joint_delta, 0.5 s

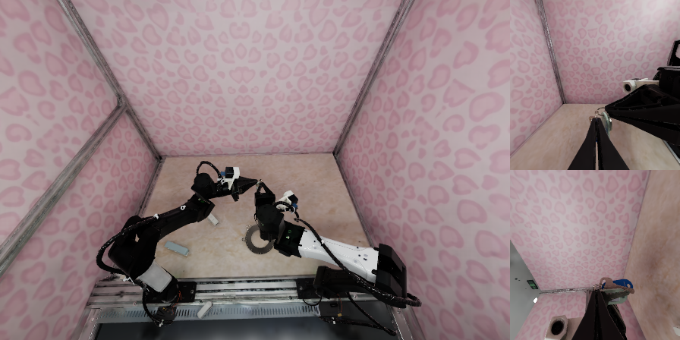R joints 61 69 49 16 57 95, 291 -73 316, 100 7 -5, -5 2 -100, 1. L joints -32 95 56 51 50 -4, 315 -43 308, 14 -98 13, -99 -15 -8, 2. Camera -101 -45 888, 63 0 -77, -2 -100 -1

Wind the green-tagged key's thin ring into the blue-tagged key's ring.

R500496489500495517499 L500496491529503490498
